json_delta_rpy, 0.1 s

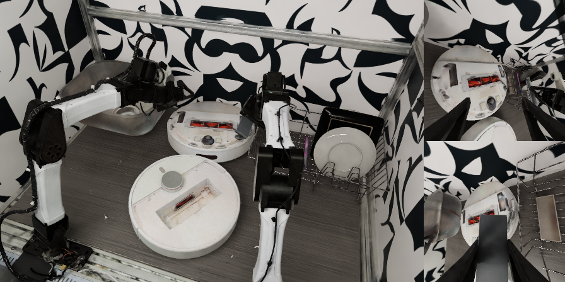R 543 -134 216, 55 43 -71, 0 -85 -52, 44. L 518 102 248, 71 -47 -53, -5 -78 62, 82. Camera -285 -271 892, 68 23 -69, 31 -95 0

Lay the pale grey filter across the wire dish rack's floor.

{"right": {"position": {"x": 1.3, "y": -7.7, "z": -1.8}, "rotation": {"roll": -1.8, "pitch": -0.1, "yaw": -0.1}, "grip": 0.37}, "left": {"position": {"x": 2.5, "y": -6.8, "z": -3.5}, "rotation": {"roll": 1.5, "pitch": -0.5, "yaw": 0.0}, "grip": 0.92}}
